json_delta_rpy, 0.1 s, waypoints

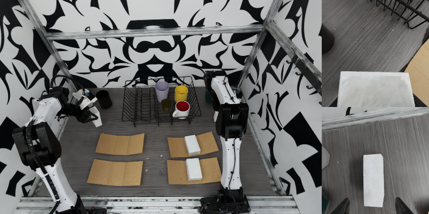R 454 -415 121, -6 -50 -87, -98 19 -4, 56. L 469 295 135, 28 -54 -80, -82 -57 9, 58. Camera -101 -44 868, 62 -3 -78, -9 -100 -3

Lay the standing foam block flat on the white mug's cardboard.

{"right": {"position": {"x": 0.4, "y": 0.6, "z": -0.7}, "rotation": {"roll": 0.0, "pitch": -0.5, "yaw": 0.1}}, "left": {"position": {"x": -97.4, "y": -46.5, "z": -6.7}, "rotation": {"roll": 17.6, "pitch": 19.5, "yaw": 17.5}, "grip": 0.54}}
